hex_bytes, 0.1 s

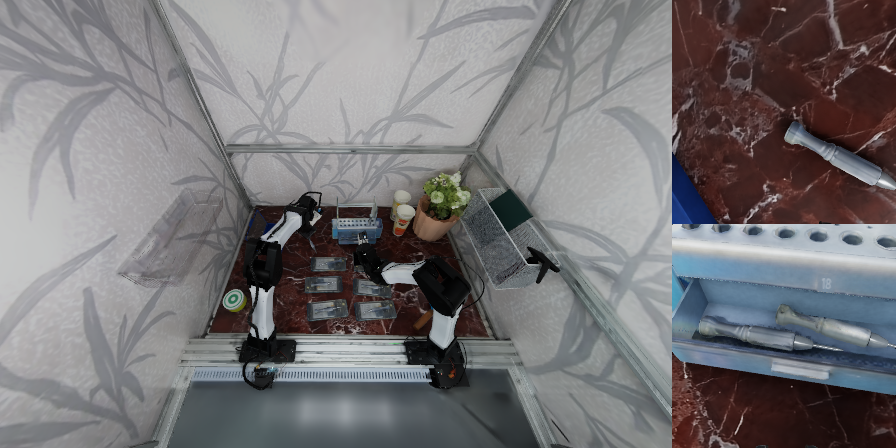R 111 824 520, -16 53 84, 98 1 18, 16. L -147 789 597, -5 93 38, 76 28 -59, 27. Camera 895, 0 77 63, 100 0 0

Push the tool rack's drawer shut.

800800800800800800D767896A68747F37876CCA89
